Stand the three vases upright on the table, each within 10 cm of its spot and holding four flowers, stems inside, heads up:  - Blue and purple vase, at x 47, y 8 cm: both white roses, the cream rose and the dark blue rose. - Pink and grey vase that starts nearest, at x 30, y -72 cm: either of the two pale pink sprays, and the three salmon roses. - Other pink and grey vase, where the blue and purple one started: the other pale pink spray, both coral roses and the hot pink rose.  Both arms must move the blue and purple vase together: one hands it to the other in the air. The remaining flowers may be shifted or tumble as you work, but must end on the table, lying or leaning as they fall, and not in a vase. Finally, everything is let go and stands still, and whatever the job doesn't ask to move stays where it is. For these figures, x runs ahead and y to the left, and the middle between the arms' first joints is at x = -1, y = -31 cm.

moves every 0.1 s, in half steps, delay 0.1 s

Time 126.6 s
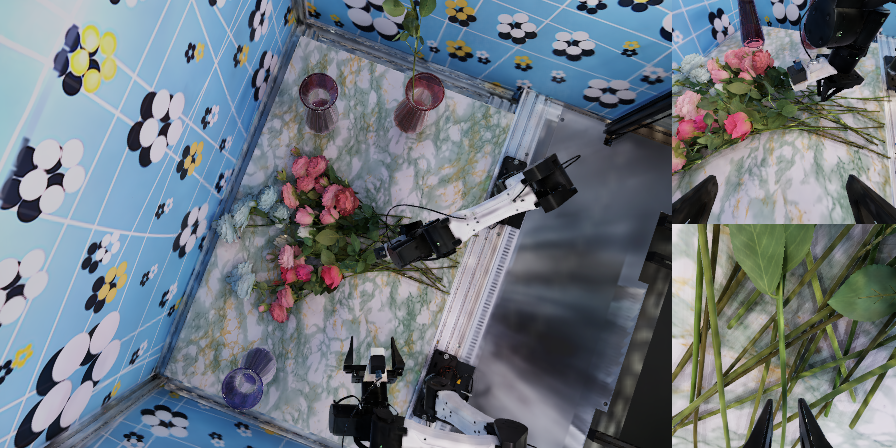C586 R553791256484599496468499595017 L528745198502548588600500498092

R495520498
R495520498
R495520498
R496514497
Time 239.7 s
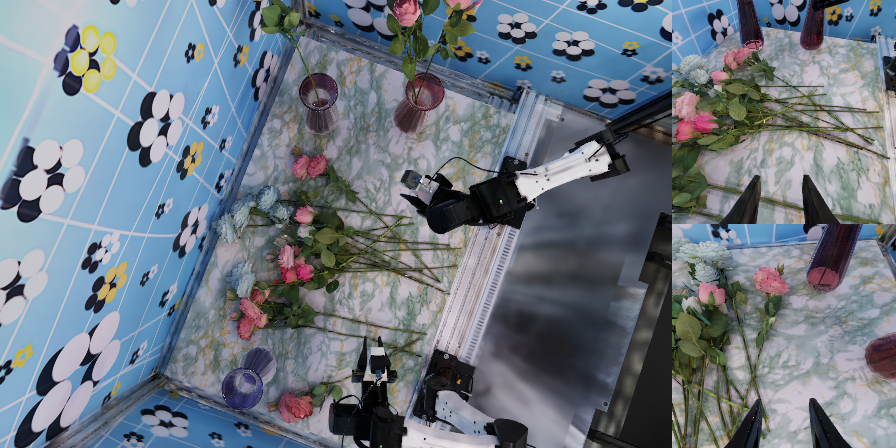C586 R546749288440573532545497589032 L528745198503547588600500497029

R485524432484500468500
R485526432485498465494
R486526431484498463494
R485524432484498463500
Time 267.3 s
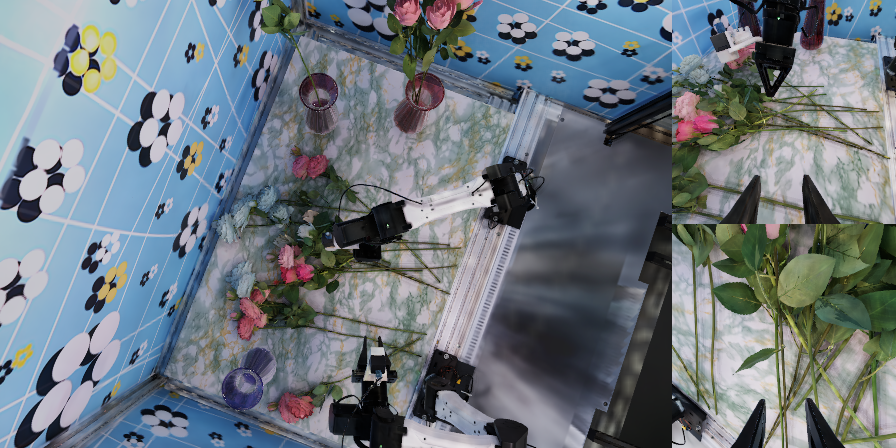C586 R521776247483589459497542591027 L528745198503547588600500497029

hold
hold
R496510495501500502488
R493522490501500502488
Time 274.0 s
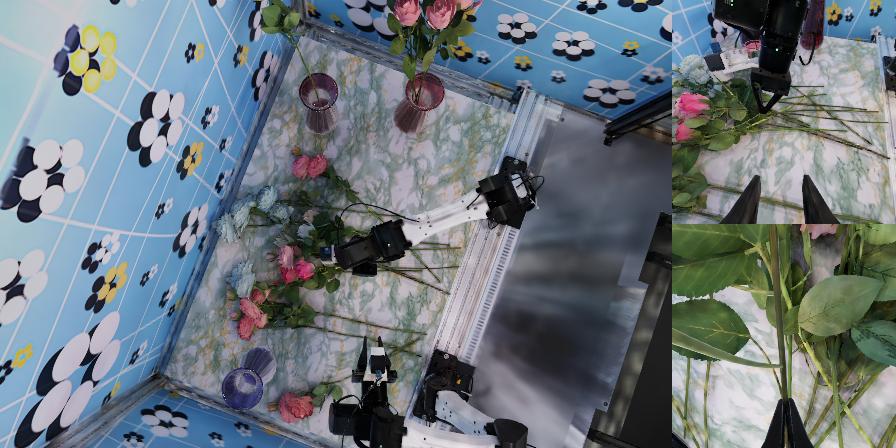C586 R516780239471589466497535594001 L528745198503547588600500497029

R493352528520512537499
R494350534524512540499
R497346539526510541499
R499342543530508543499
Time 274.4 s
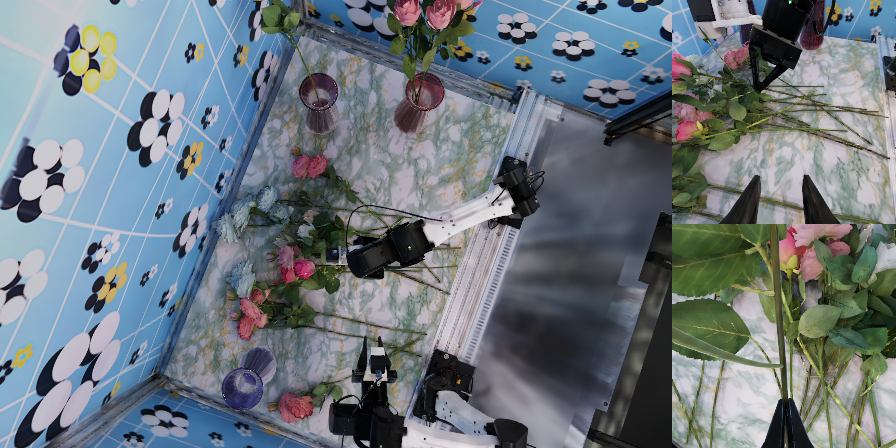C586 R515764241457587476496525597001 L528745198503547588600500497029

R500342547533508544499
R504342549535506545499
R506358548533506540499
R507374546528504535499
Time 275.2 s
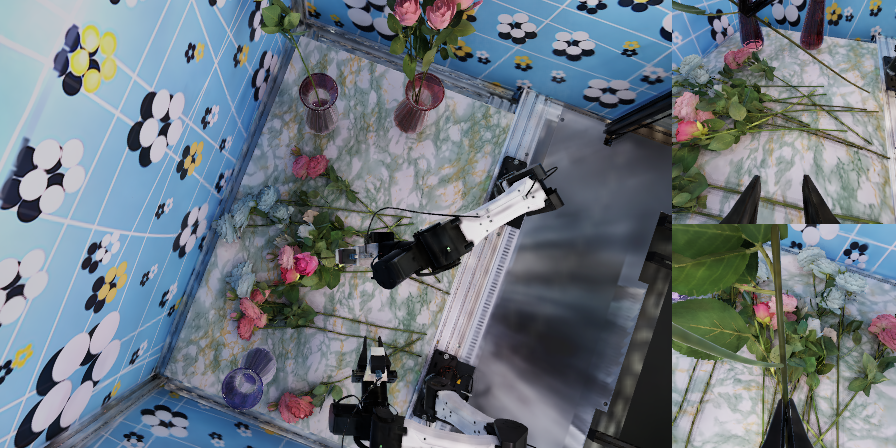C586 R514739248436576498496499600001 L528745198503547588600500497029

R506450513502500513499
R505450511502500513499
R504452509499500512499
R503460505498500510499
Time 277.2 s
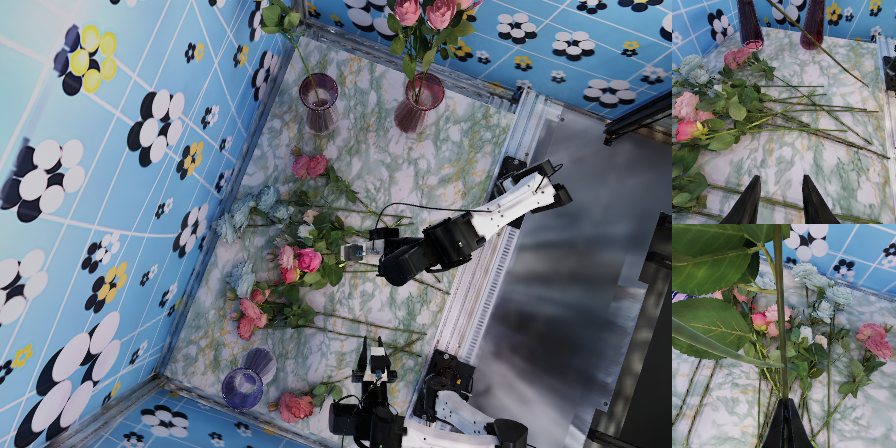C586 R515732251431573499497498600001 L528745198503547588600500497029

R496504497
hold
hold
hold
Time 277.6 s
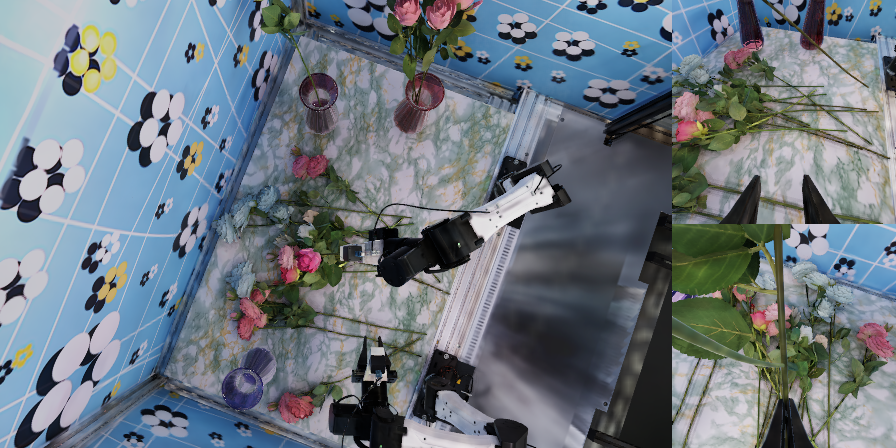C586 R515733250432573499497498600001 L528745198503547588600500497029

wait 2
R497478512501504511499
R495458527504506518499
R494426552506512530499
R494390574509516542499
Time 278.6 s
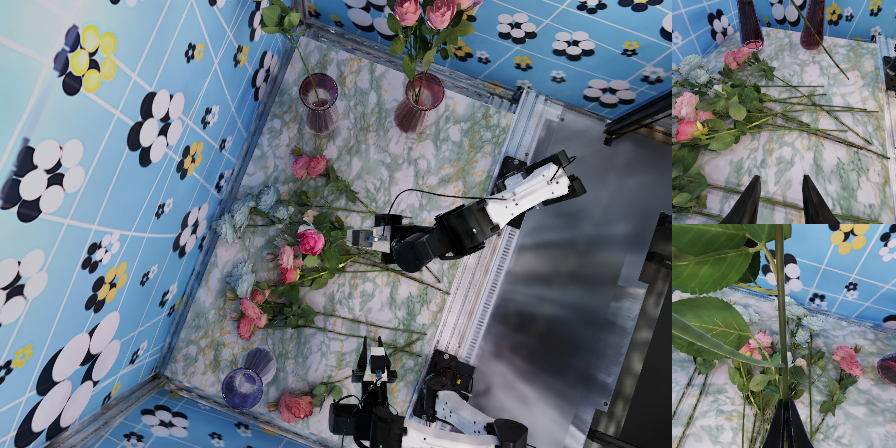C586 R513719260419558507504494600001 L528745198503547588600500497029

R492378588513522549499
R494360598514524556499
R498348601512524561499
R504376576507518547499
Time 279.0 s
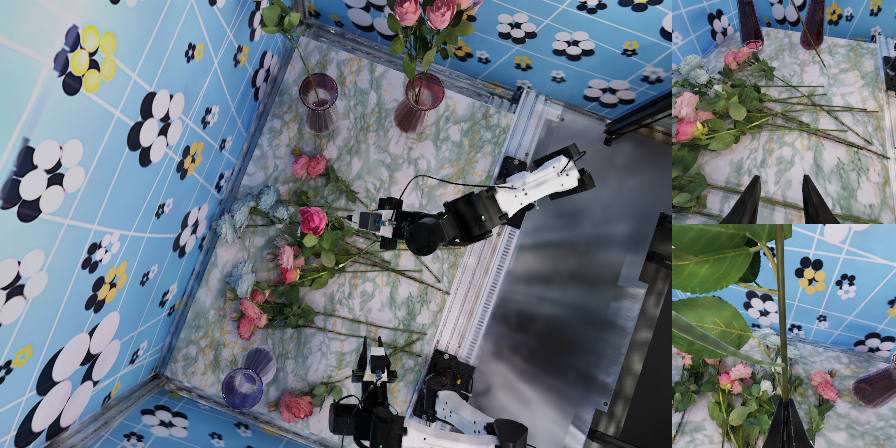C586 R510707270410541517514489599001 L528745198503547588600500497029

R505376573507518547499
R503376574510520548499
R504366587512522552499
R509352596512524556499
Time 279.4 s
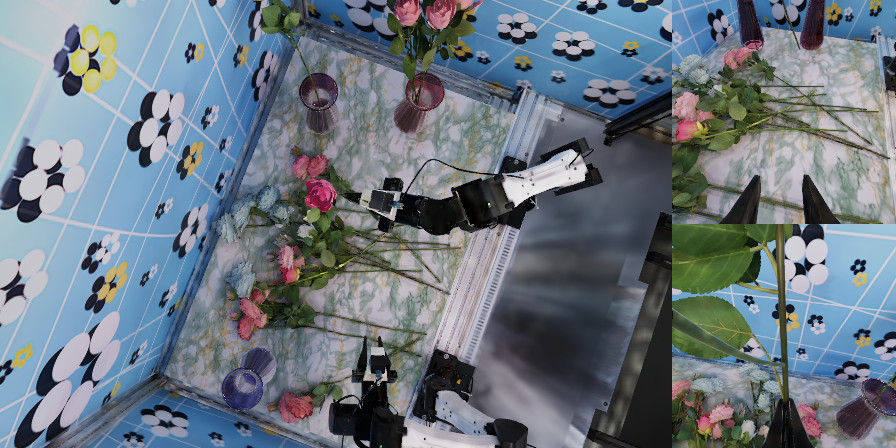C586 R507694280406522525523489597001 L528745198503547588600500497029

R514342598511524559499
R521372570507518547499
R523370566507516547499
R523364571507516552499
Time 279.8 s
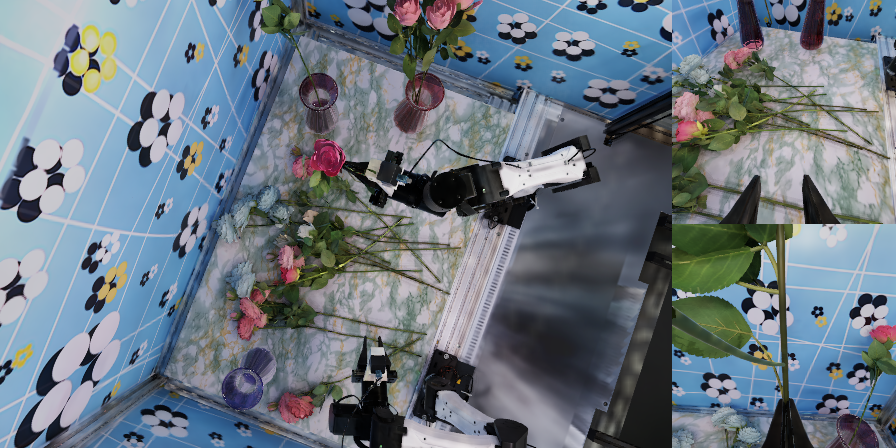C586 R505679292406501535535489593001 L528745198503547588600500497029

R520350583510518557499
R517362594507518552499
R511386586508512543499
R507420565508506530499
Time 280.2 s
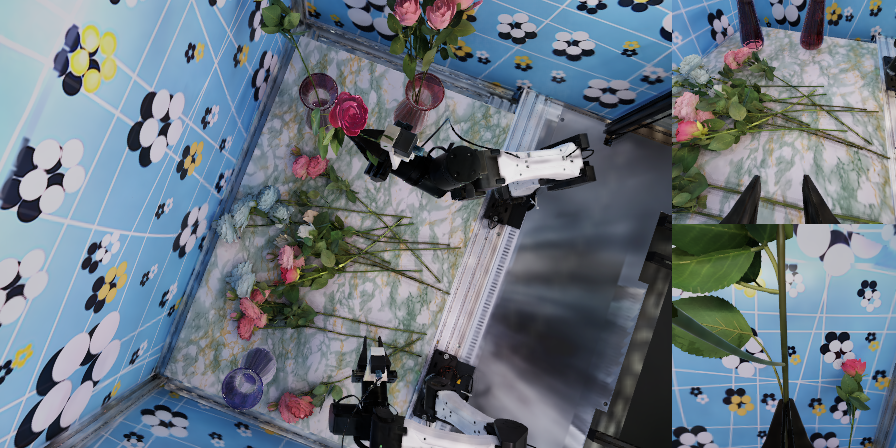C586 R506663305412480544546495589001 L528745198503547588600500497029

R505446566506500522499
R504460572505498515500
R503466574503496512499
R502470577503496510499
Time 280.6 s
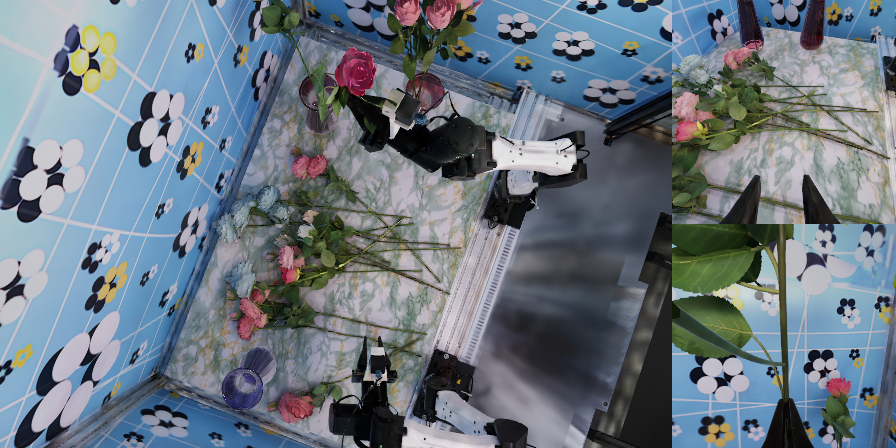C586 R505658318416473547550496587001 L528745198503547588600500497029

R499476572500492509500
R499482563499492507500
R499492552498492505500
R499500538499492503500
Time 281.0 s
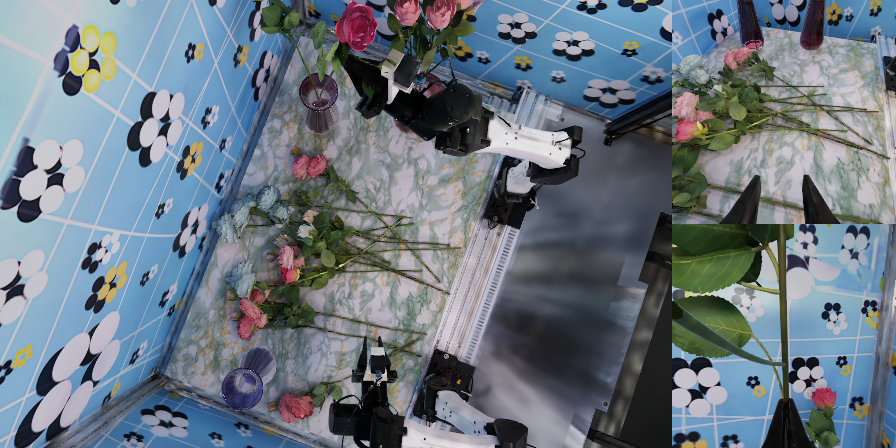C586 R504657331417470548551497586001 L528745198503547588600500497029

R500500531499492503500
R501502529500494504500
R500502522499494503500
R498504519499496503500
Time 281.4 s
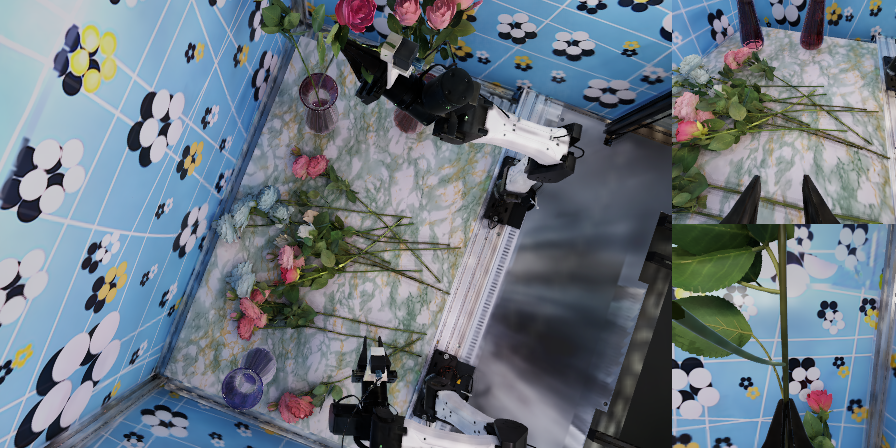C586 R504657337417470547550497587001 L528745198503547588600500497029

R499506516
R500506518
R501506520
R502504521
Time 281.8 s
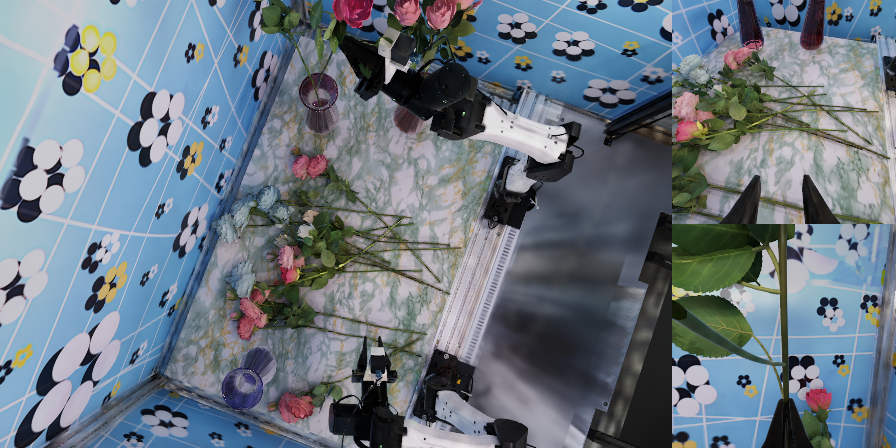C586 R503659339416471546549496587001 L528745198503547588600500497029

R502502517
R503500510
R503498505
R503496505
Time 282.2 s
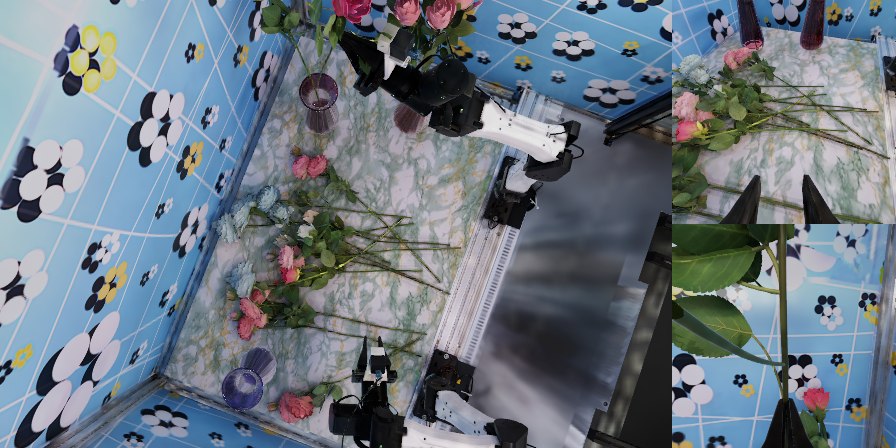C586 R503660341416471546549496587001 L528745198503547588600500497029

R503496505
R503496505
R503498505
R502498504
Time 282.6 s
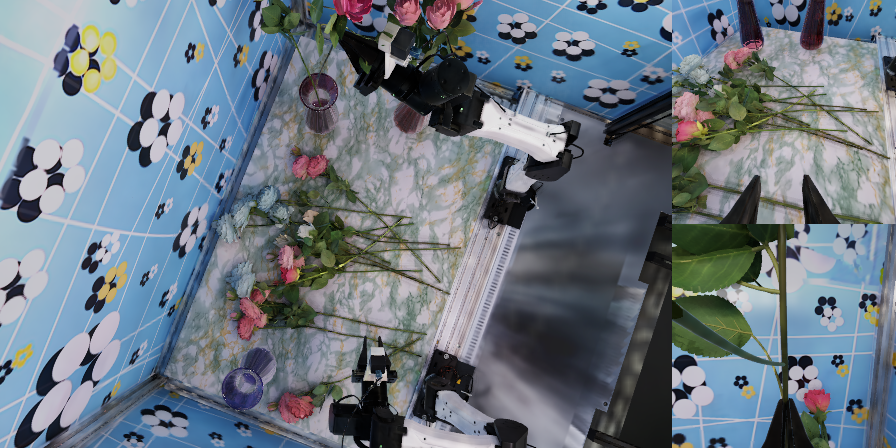C586 R503660341416470545548497588001 L528745198503547588600500497029

hold
hold
hold
R501510502
R501524502
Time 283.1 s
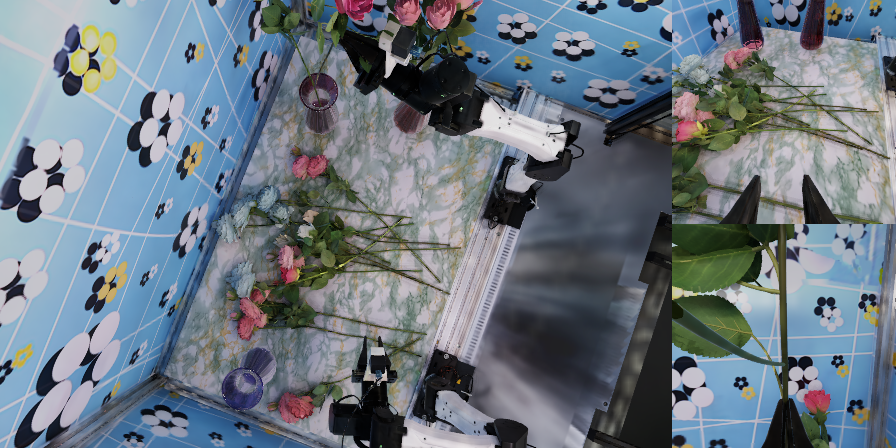C586 R503660342416469545548498588001 L528745198503547588600500497029

R493544503498500496500
R495548503498500496500
R493540503498500496500
R487538506498500496500
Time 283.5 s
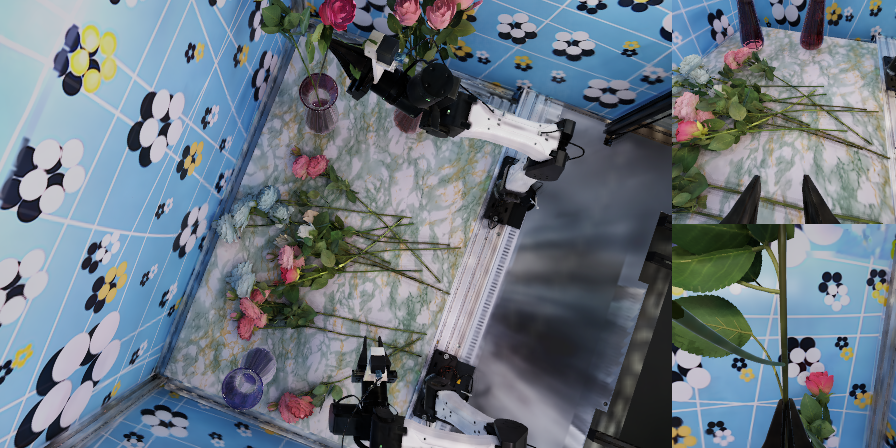C586 R499672343414476546548496588001 L528745198503547588600500497029

R480542510497500495500
R471556514496500491500
R460576519493502486500
R456588519493502481500
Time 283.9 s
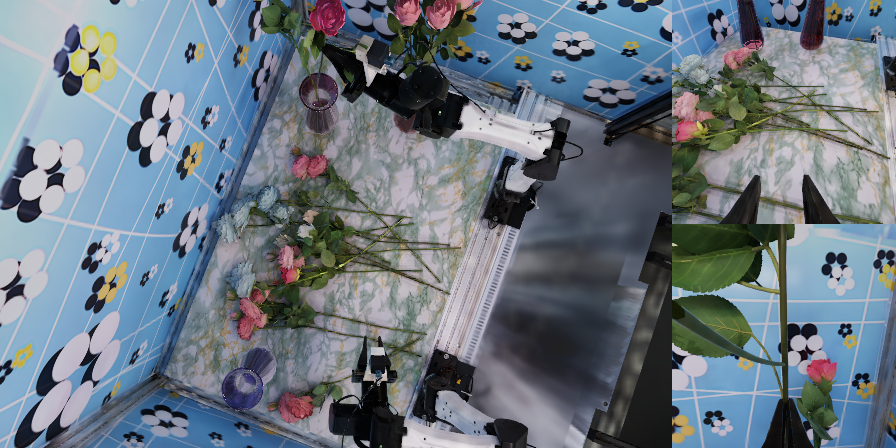C586 R497677344414478546548496588001 L528745198503547588600500497029

R469564513495502485500
R474562515495502485500
R475564517494502483500
R478558515494502483500
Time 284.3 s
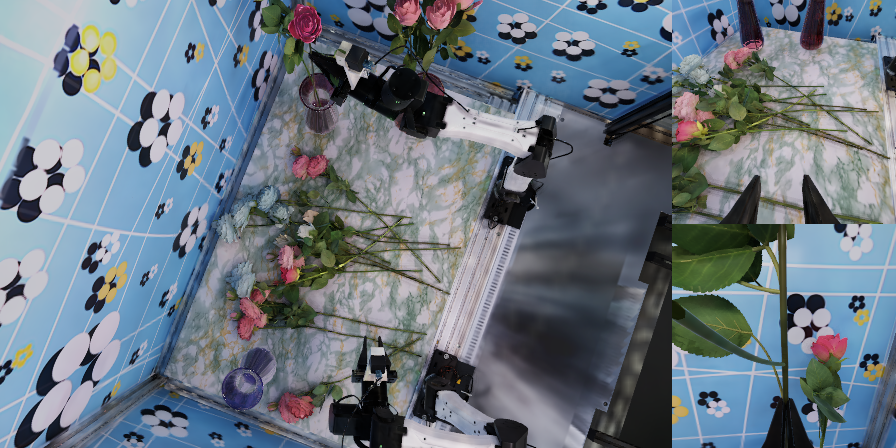C586 R490690347412487547548495588001 L528745198503547588600500497029

R470574517492502479500
R466580517491500478500
R474562515493500481499
R475560517495502480499
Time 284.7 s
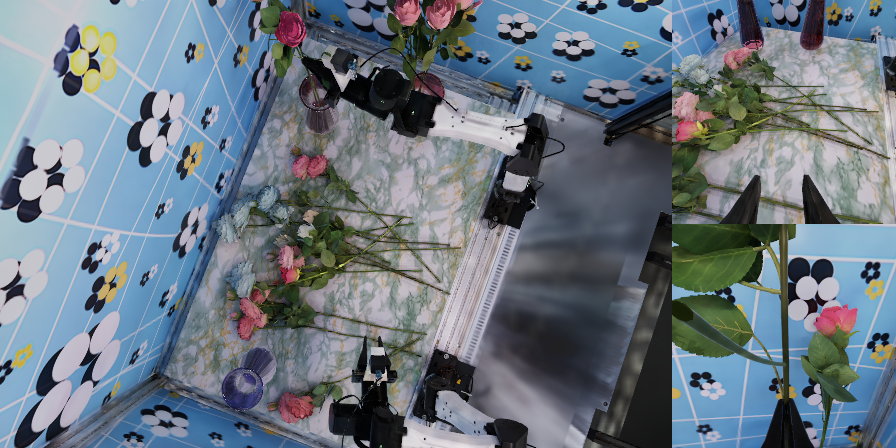C586 R486700349412496547547494588001 L528745198503547588600500497029

R477548516497502484499
R481532511497502488499
R485532510497502490499
R488528508498502492499
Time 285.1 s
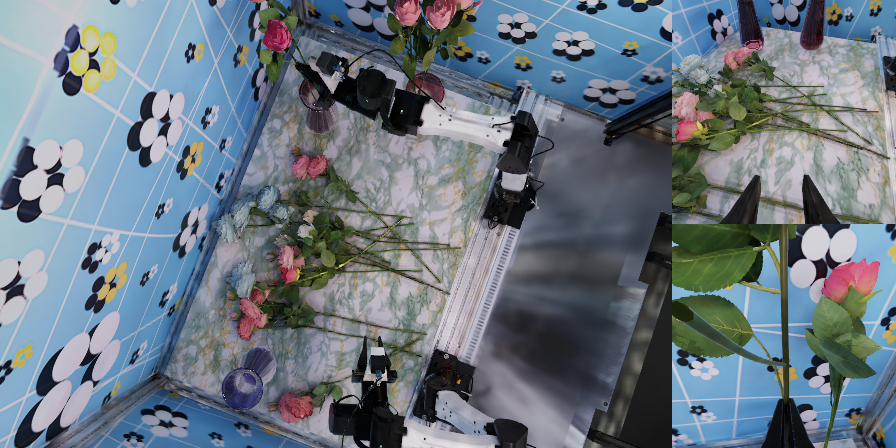C586 R482712351412506547547493588002 L528745198503547588600500497029

R493522508499502494499
R495510507
R498510505
R499512503
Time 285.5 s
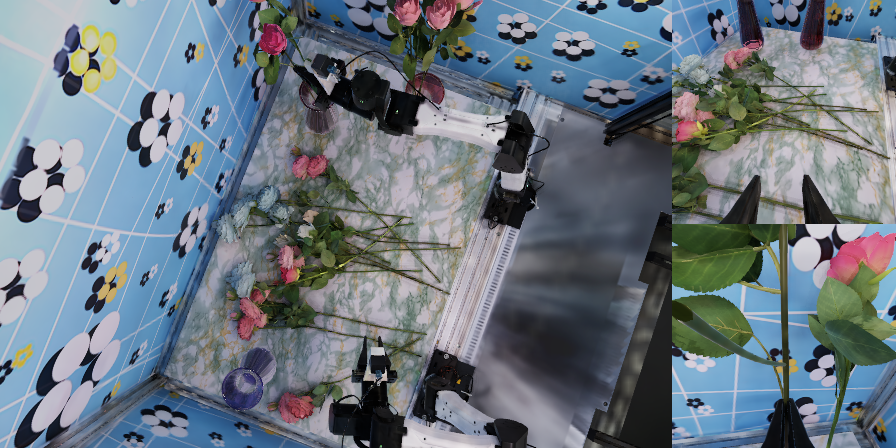C586 R481717352413510547547492588002 L528745198503547588600500497029

R499516503
R499520503
R499520503
R499518503
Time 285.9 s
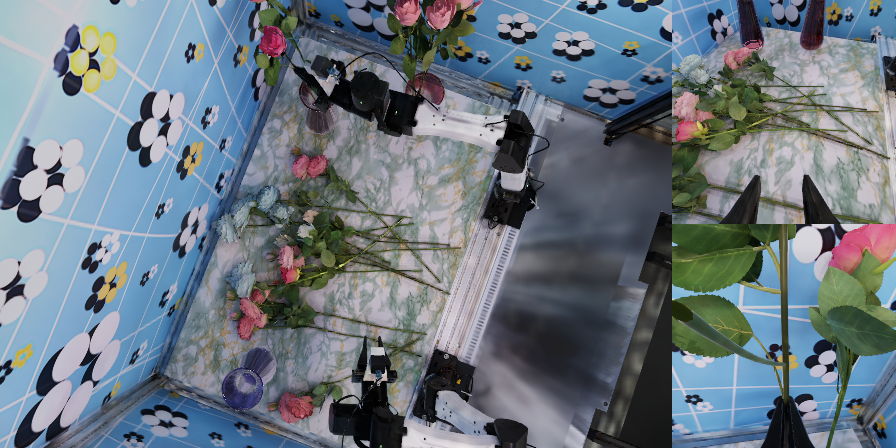C586 R481719352413511547547492588002 L528745198503547588600500497029

R499514503
R499506503
hold
R499496503502500504535
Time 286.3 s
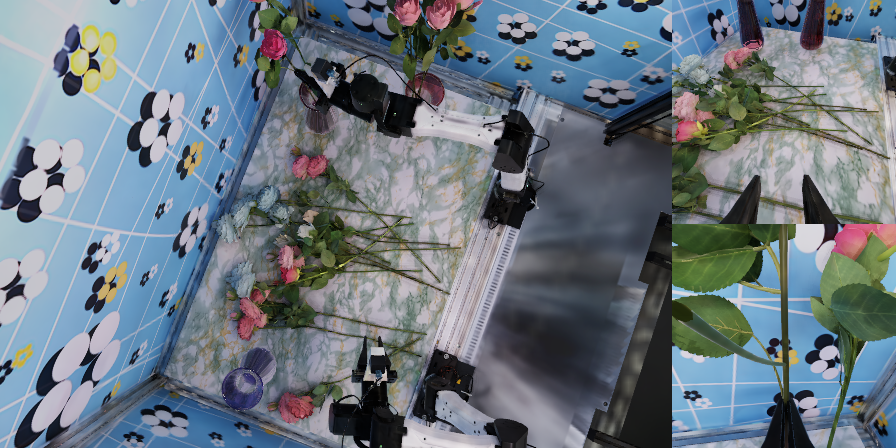C586 R481722352413512547547492588002 L528745198503547588600500497029

R499498503501500502535
R499500503501500502524
hold
R500504500
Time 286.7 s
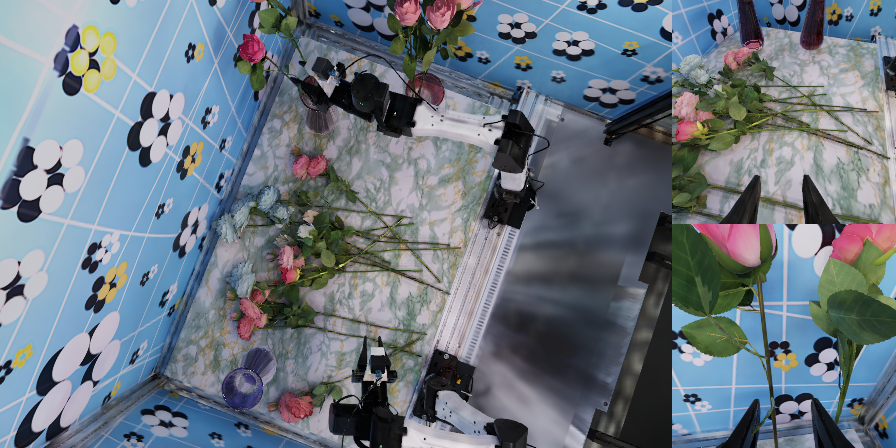C586 R481721352413510548547492588035 L528745198503547588600500497029

R499506498
R500506500
hold
hold
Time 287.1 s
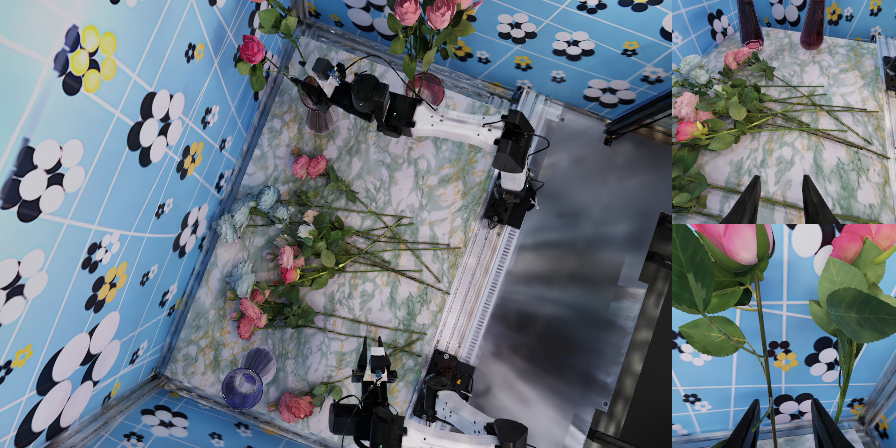C586 R481721352413510548547492588035 L528745198503547588600500497029

hold
R515498490
R532494480
R558484468
R579446457503502505500
R570412461504502513500
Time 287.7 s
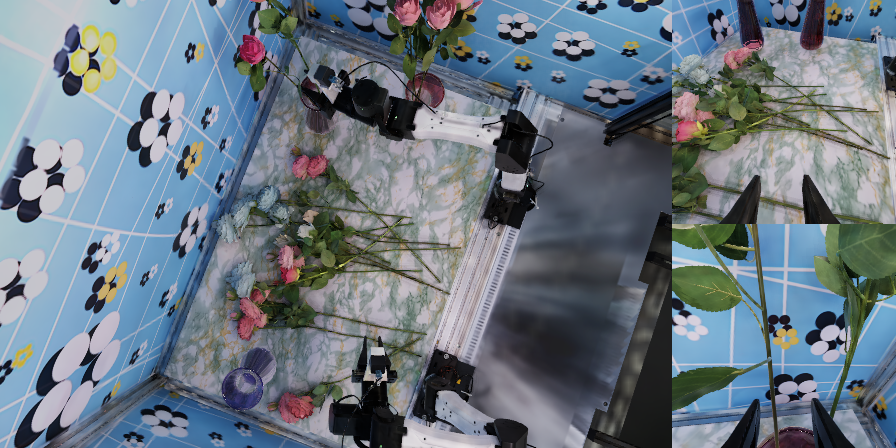C586 R485731351414518547546491588035 L528745198503547588600500497029

R569408451504498513500
R569434444502496508500
R562466450
R559484443496494495500
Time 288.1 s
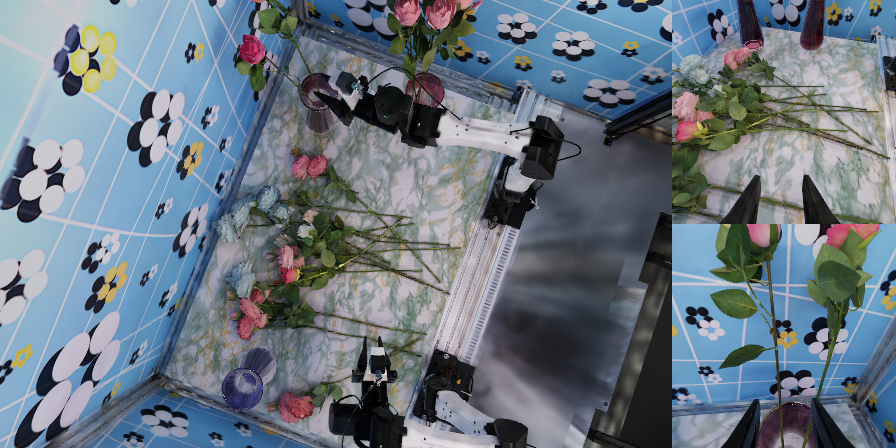C586 R495723344412514546545491589035 L528745198503547588600500497029

R557496439494492492500
R563510429491490486500
R563512425490488485500
R561514424489488486500
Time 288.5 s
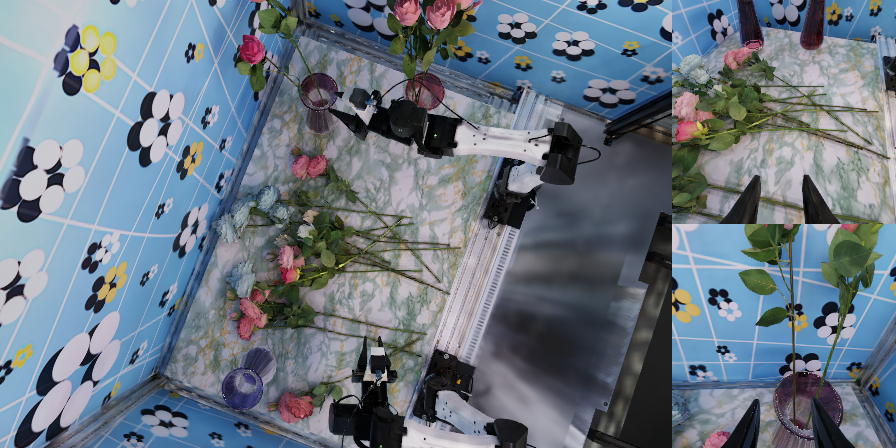C586 R502726335411521541540491591035 L528745198503547588600500497029

R561520424488488484500
R548514443491490486500
R548516443491490486500
R551520440490490485500
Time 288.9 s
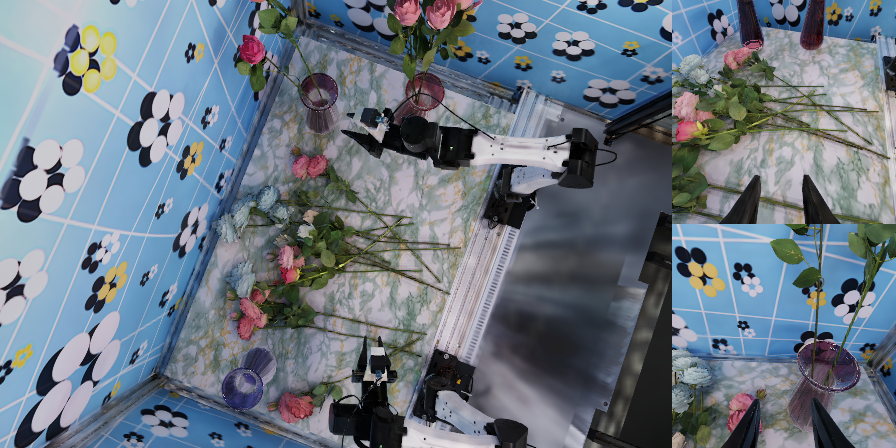C586 R509731325411530534534492594035 L528745198503547588600500497029

R558526427489486483500
R550514442491490486500
R549514445491490486500
R551520440489490483500
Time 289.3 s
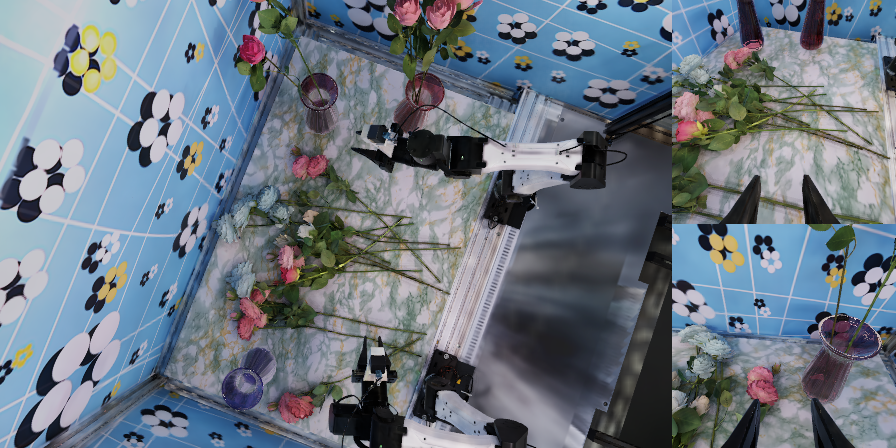C586 R515736315412538527527494596035 L528745198503547588600500497029

R555528426490488478500
R555530420490486471500
R553530421493488468500
R546524435494492470500
